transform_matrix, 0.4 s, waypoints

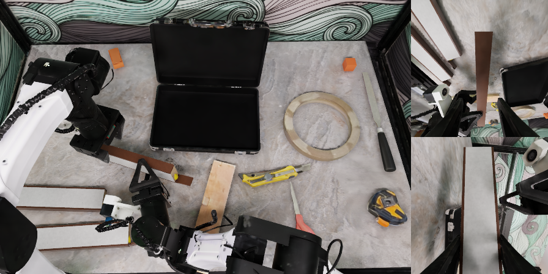R 277 144 115, 97 25 -5, 2 13 99, 58. L 311 217 165, -4 -13 -99, 94 -35 1, 55. Camera -1 7 840, 45 0 -89, 0 -100 0
right matrix: -0.258 0.022 0.966 0.277 0.959 0.130 0.253 0.144 -0.120 0.991 -0.055 0.115; gripper: 0.058
left matrix: 0.345 0.938 -0.041 0.311 0.929 -0.347 -0.126 0.217 -0.132 0.005 -0.991 0.165; gripper: 0.055

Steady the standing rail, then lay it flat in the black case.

right matrix: -0.257 0.022 0.966 0.277 0.959 0.131 0.253 0.144 -0.121 0.991 -0.055 0.115; gripper: 0.018
left matrix: 0.354 0.935 -0.028 0.314 0.925 -0.354 -0.134 0.213 -0.135 0.022 -0.991 0.130
